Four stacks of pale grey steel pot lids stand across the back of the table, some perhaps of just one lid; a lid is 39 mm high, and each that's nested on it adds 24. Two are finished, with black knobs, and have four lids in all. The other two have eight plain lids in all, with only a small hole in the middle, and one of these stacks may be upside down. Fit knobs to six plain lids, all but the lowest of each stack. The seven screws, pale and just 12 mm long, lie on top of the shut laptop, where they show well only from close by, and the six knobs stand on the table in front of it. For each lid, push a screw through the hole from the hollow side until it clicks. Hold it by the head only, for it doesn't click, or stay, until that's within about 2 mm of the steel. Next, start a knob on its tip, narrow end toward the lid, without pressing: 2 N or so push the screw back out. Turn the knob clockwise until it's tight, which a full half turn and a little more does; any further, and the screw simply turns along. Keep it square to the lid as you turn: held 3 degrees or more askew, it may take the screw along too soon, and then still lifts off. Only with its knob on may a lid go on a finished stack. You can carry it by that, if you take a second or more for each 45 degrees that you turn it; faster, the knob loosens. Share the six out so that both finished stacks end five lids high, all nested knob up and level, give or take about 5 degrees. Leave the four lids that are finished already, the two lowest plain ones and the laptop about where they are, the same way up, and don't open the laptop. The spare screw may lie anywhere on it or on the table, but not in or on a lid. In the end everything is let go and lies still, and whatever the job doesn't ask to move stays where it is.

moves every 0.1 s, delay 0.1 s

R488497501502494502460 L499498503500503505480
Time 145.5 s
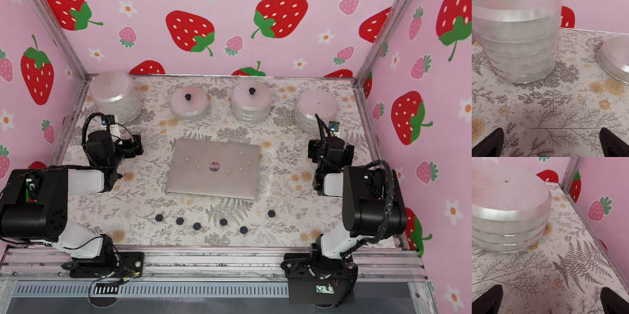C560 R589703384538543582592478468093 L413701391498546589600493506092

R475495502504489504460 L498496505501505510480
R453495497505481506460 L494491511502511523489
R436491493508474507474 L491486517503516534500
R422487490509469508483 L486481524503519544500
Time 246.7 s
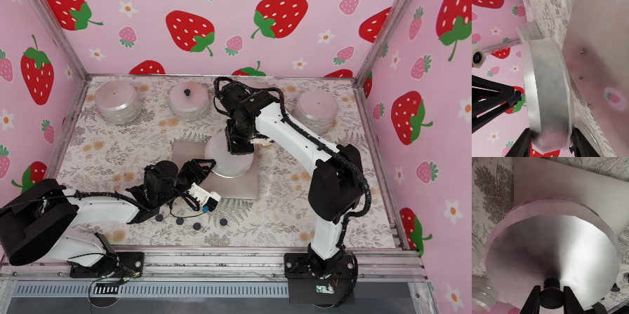C560 R503685366478596516513519403023 L488692355569533564459591497041

R500498502
R500499501500500500490
hold
R500500501500500499504
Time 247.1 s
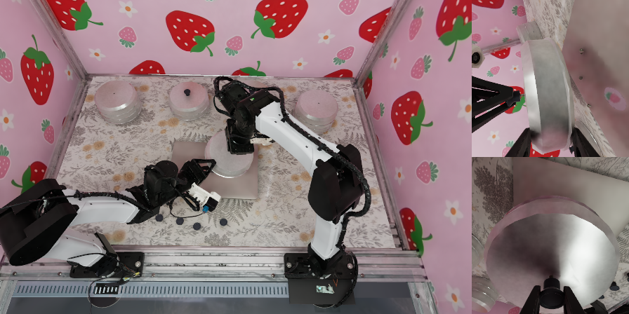C560 R503684366478596515513518402023 L488692355569533564459591497041

hold
R500500501501500499490
hold
R502501500501500500504
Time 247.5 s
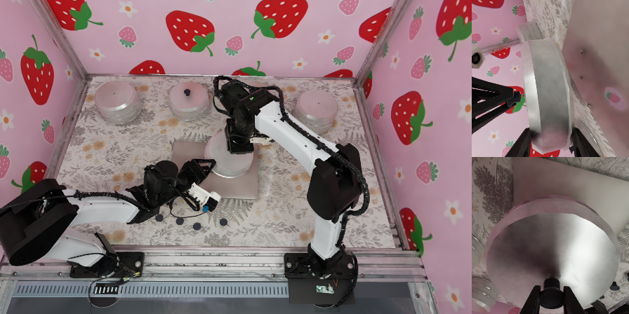C560 R503684366478597515513518402023 L488692355569533564459591497041

R503499499501498499500
R505498497500495498490
R504496498505477495490
R502495500510460494504
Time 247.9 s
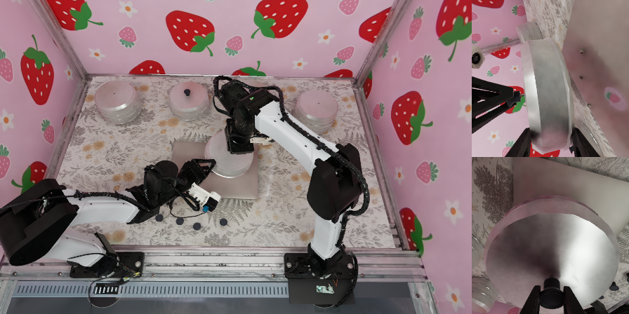C560 R503684366479597515515518403023 L488692355569533564459591497041

R500494501515443492500
R499495502518433491490
R498495502519427490490
R498495502520424489504
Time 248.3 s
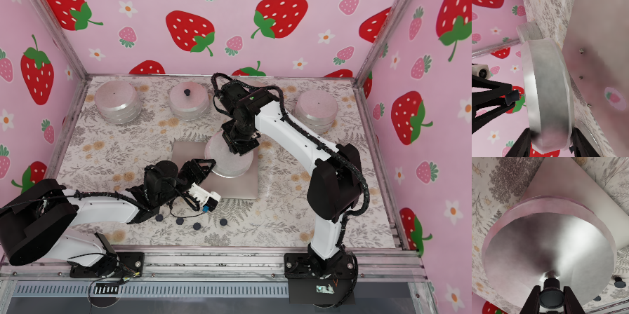C560 R503684366479597514561524424023 L488692355569533564459591497041

R498495502521422489500
R499495502521422489490
R499495502521421489490
R498495502521421490490
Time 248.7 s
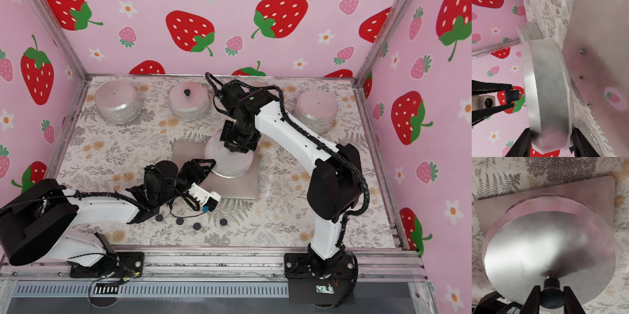C560 R503684366479597514597523488023 L488692355569533564459591497041

R498495501521421490504
R498495501520420490490
R498495500520420490493
R499495500520420490493
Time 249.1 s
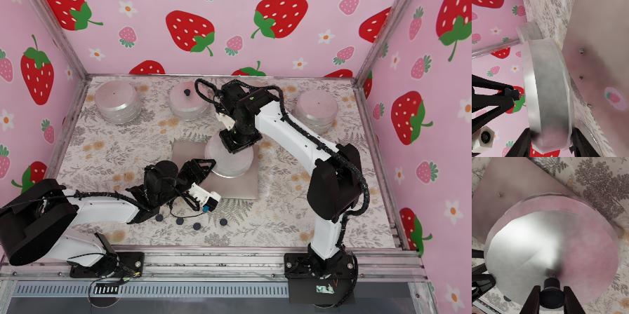C560 R503684366479597514580509559023 L488692355569533564459591497041

R498495500520420490493
R498495499520421490490
R498495499520421490490
R499495499519421490490
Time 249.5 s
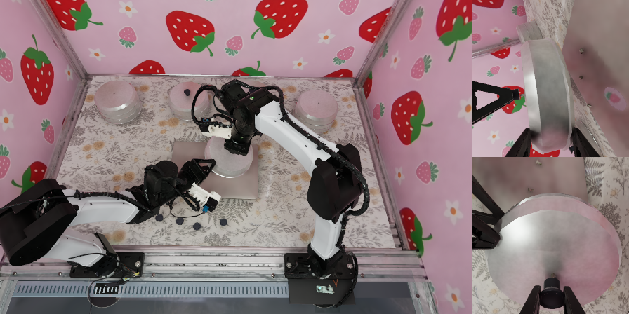C560 R503684366479597514518490598023 L488692355569533564459591497041

R499495499519421490504
R499495499519420490490
R499495499517431491493
R499495499514442493493
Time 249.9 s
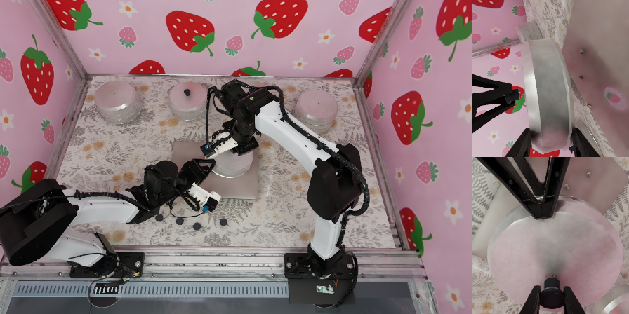C560 R503684366480597514447477582023 L488692355569533564459591497041

R499495500510462496493
R499495499506477498490
R498495499503487500490
R498495499502493501490
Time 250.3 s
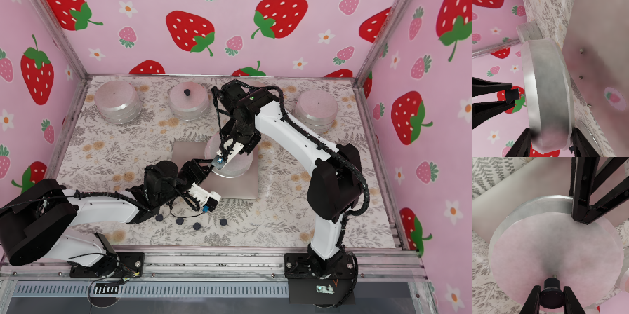C560 R503684366480597514420476555023 L488692355569533564459591497041

R498495499502495501490
R498495499501497502490
R498495499501498502504
R499495499501499502490
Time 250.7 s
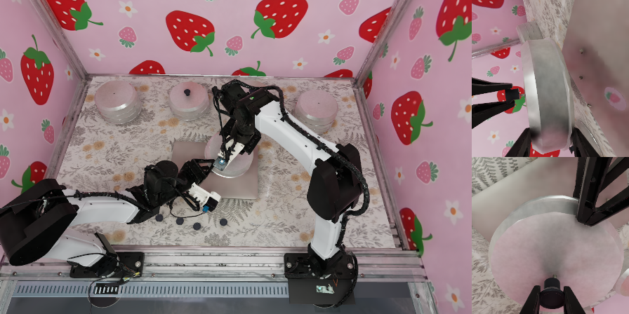C560 R503684366480597514418476551023 L488692355569533564459591497041

R498495499501499502493
R499496499500500502493
R499496500500500502493
R499497500
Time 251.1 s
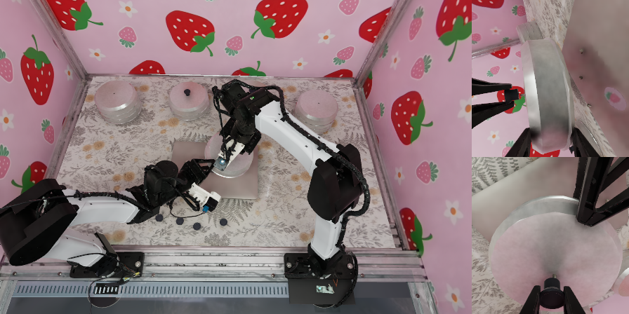C560 R503683365480597514417475550023 L488692355569533564459591497041

R498497499
R499498500
hold
hold
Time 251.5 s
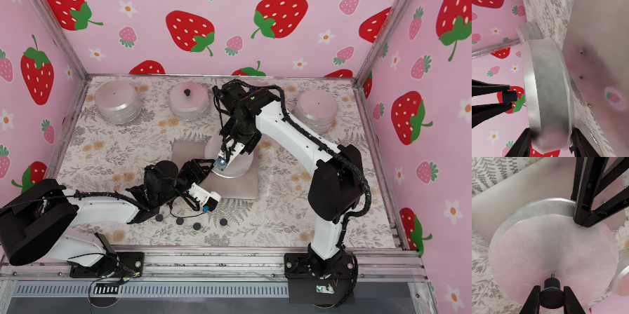C560 R503683365478597514417474550023 L488692355569533564459591497041

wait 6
R500501500
R500502501
R500502501
R500503501
R499503501
R499504501499500499490
R499506501
R499507502
R499509501
R499508501
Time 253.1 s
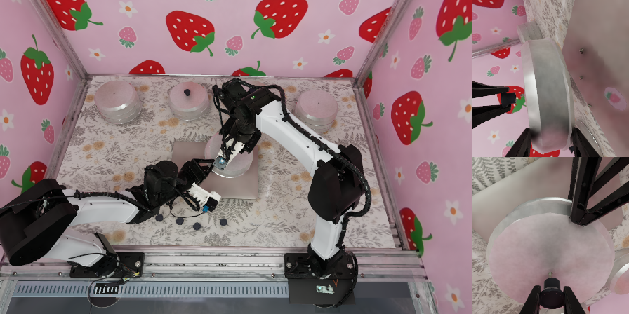C560 R502682366478596514417474550023 L488692355569533564459591497041

R499508501
R500509501
R500509501
R500508501
R500509500
R500508500
R501506500
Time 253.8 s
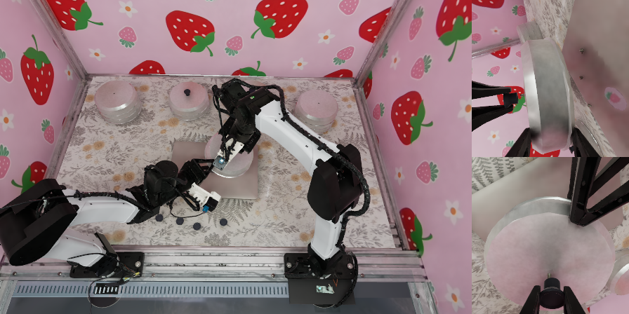C560 R502683366478596514417474550023 L488692355569533564459591497041

R501504499499500499504
R501503499
R501502499499500499490
R501502499
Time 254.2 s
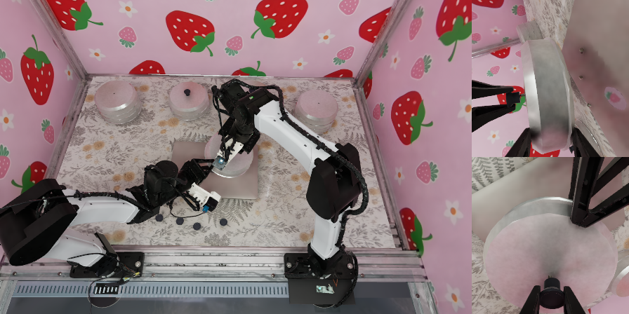C560 R502684366478597514417474550023 L487692355569533564459591497041

R501502499
hold
hold
hold
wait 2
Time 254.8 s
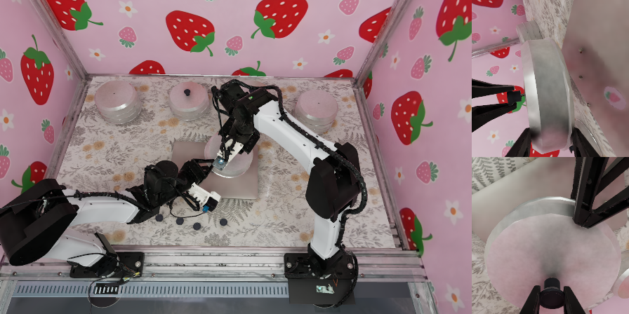C560 R502684366479597513417475550023 L487692355569534565459591496041

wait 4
R500499500500500501504
R500500500500502502500
R500500500500503502490
R500501499497513504490
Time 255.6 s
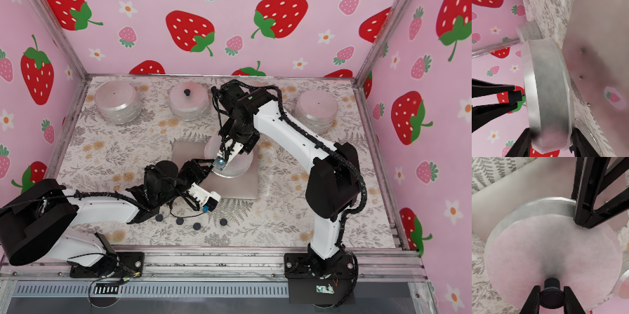C560 R502685366479597513417476550023 L488692355569533564459591497041

R500500500496522505490
R499499500493531507490
R499498500492537507504
R499497500490548509500
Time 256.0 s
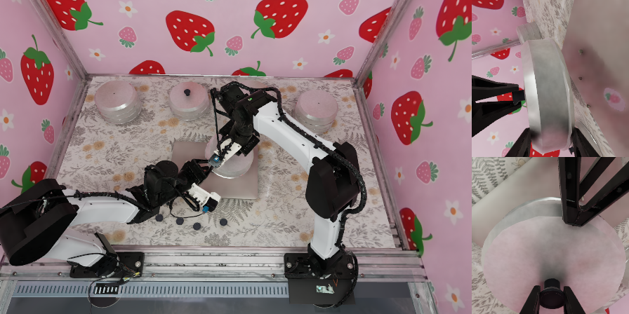C560 R502686366479597513429476566023 L488692355569534564459591496041

R499498501488557510490
R499498501486566511490
R499497501484572512490 L500499501
R499497501484575513490 L500498501
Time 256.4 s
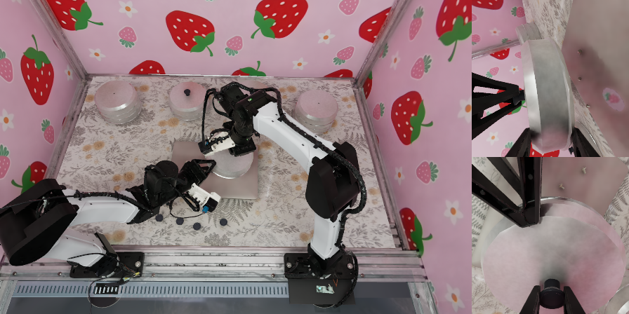C560 R502686366479597513473482595023 L488692355569534564459591496041

R499497501483577513490 L500498502
R500497501483578513504 L500498501
R500496501483578513500 L500497501
R500496501483578513490 L500497501
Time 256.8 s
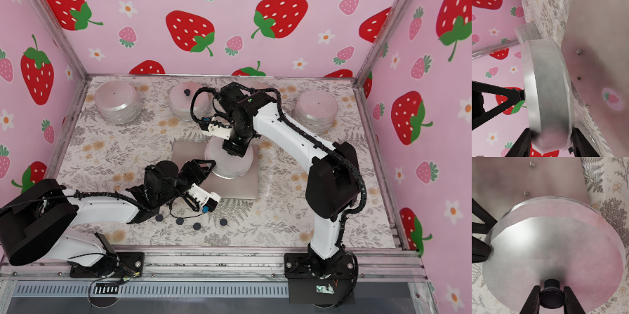C560 R502687366478597513544498590023 L487693355569535564458591496041

R500496501483579513490 L500497502
R500496501483579512490 L501497501
R500496501483579512490 L501497501
R501496501483578512504 L501497501
